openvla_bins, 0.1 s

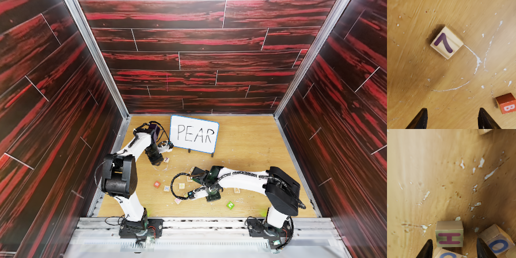R 85 343 824, 0 63 78, -23 -76 61, 45. L -213 181 905, -1 64 77, 54 65 -53, 52. Camera 891, 0 -63 -78

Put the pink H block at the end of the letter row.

128 129 130 128 128 128 125 128 128 128 128 128 128 140
